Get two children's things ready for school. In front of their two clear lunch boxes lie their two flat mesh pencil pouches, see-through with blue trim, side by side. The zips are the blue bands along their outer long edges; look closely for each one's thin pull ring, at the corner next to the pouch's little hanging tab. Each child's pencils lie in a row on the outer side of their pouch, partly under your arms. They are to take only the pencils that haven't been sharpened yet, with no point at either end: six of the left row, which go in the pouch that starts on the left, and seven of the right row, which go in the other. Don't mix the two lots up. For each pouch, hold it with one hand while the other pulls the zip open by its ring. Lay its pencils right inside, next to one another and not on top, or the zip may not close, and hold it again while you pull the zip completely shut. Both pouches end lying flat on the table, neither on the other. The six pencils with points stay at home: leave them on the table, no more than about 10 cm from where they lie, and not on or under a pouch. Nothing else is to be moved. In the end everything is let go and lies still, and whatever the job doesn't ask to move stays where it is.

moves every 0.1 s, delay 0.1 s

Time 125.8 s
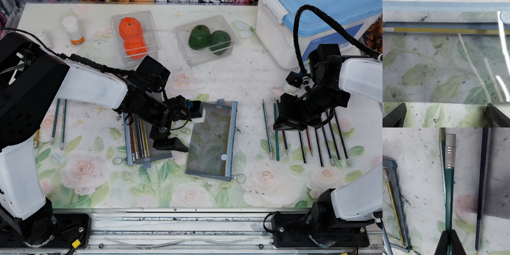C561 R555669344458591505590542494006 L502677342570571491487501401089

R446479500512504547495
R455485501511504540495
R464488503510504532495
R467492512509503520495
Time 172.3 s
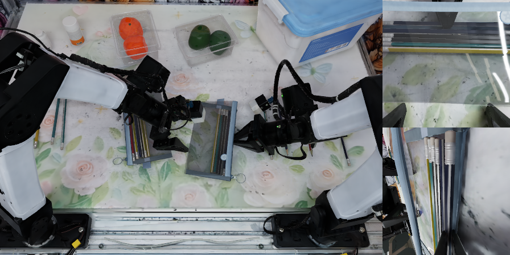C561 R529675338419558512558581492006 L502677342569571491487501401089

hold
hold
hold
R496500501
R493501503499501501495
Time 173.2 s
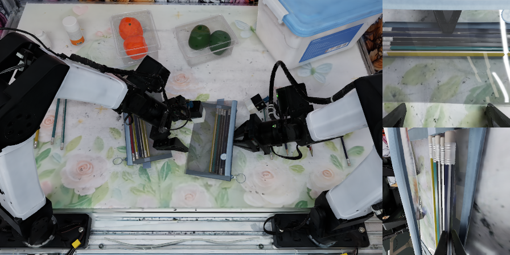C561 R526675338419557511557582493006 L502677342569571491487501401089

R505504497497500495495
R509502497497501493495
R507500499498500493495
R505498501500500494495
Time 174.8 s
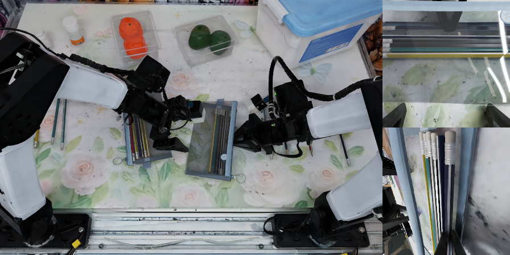C561 R527675337423563510563577491006 L502677342569571491487501401089

R499499501
R499499501
hold
hold
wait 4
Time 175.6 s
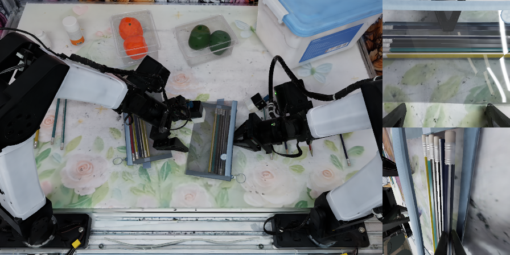C561 R527675338423563510562578492006 L502677342569571491487501401089

hold
hold
R501502498499500499514
R502503496498500498505
R506504493496499496500
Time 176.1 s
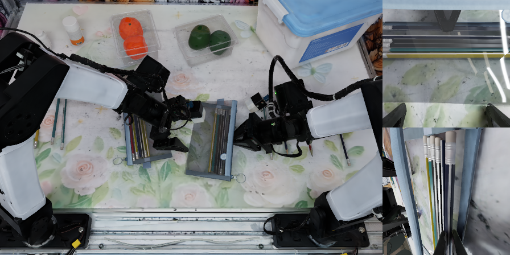C561 R527675338423563510562578492010 L502677342569571491487501401089

R510505490495499493500
R519501487494498491500
R528497483493498490500
R538490484495498486500
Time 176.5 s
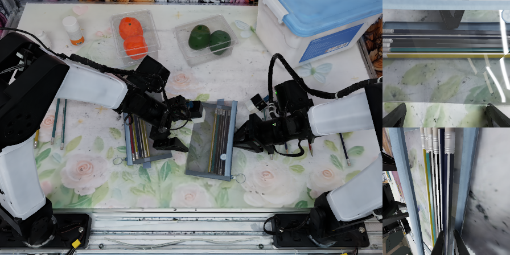C561 R529674336424565507565576492011 L502677342569571491487501401089

R544487483496497483500
R555490484495494478500
R565496486493492474500
R574502489492492470500
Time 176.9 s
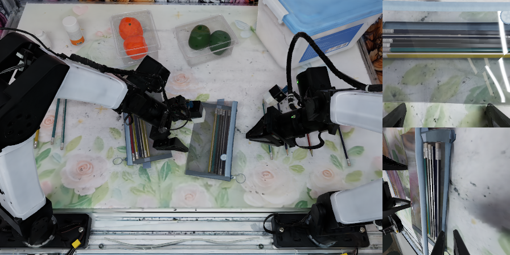C561 R542668338434575510574567495011 L502677342569571491487501401089

R578505489491491469500
R580509489490492469500
R581509491490492469500
R582509495491492468500
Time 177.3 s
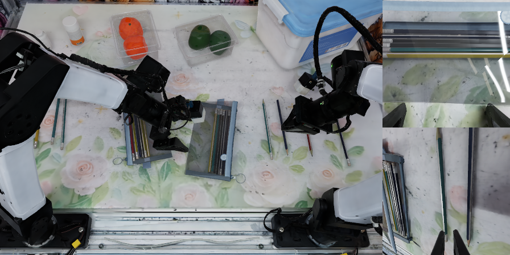C561 R565666343457590509590543497011 L502677342569571491487501401089

R582509498492493468500
R581510499492494469500
R580511498492495470500
R563510496492497478500
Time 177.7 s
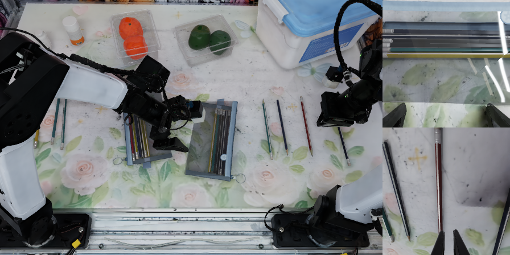C561 R588668347484598507599516500011 L502677342569571491487501401089

R547509495492499484500
R527506493493500491500
R514505492494500495500
R508504491494500497500
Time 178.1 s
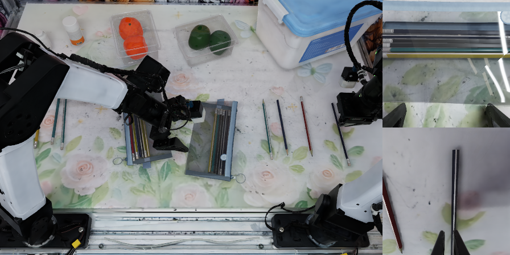C561 R601670348499600505600501501011 L502677342569571491487501401089

R506504491495501498500
R505504491495501498500
R504504491495501499500
R503503492495501499500
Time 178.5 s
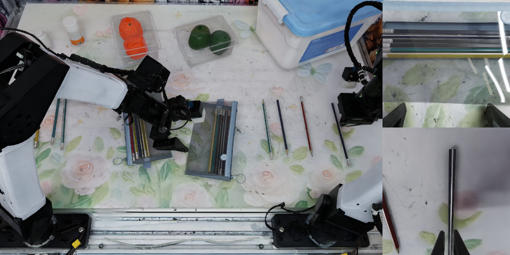C561 R602670348500600504600500501011 L502677342569571491487501401089

R502502494496501500500
R501501496
R500500497
R499500498
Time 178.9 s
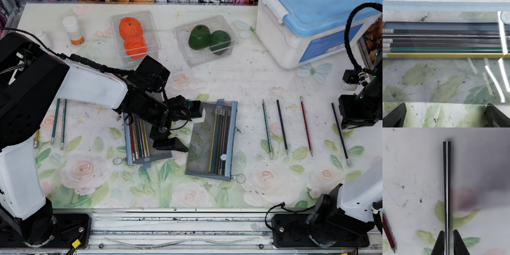C561 R603671347501600501600499500011 L502677342569571491487501401089

hold
hold
hold
hold
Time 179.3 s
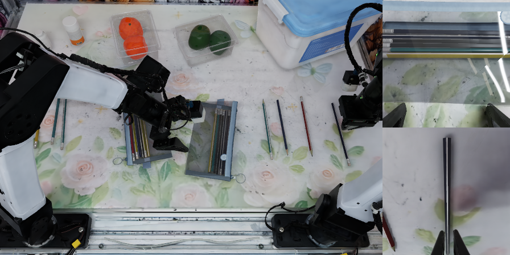C561 R603671346501600500600499500011 L502677342569571491487501401089

R501506504502500499505
R503513507503500498505
R502518506
R500521501501500500500
R498518496499500500500
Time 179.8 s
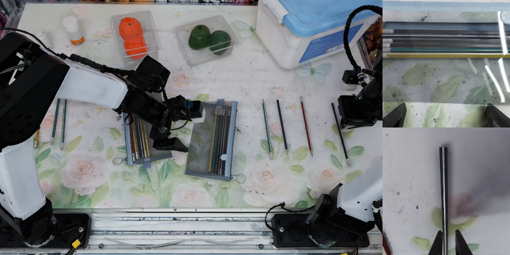C561 R603673348502600502600498500015 L502677342569571491487501401089

R497514494498500501500
R498509496
R498507496
R498506496
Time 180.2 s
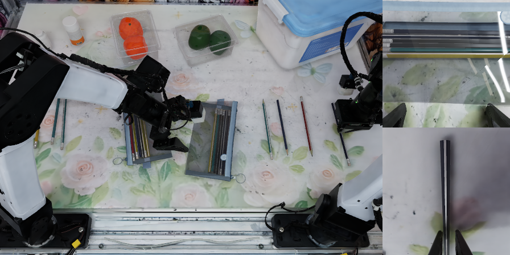C561 R603676347501600501600499501015 L502677342569571491487501401089

R498505496
R498505496
R498505496
R498504497
R499503498
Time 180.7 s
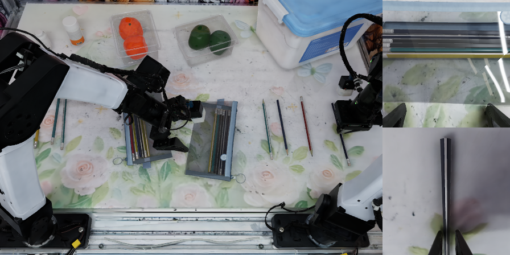C561 R603677347501600501600499501015 L502677342569571491487501401089

hold
hold
hold
hold
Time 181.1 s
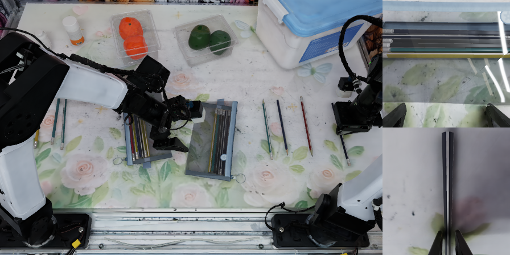C561 R603677346501600500600499501015 L502677342569571491487501401089

R500500500500500500485
R499500500500500500485
R499500500500500500494
R499500500500500500495
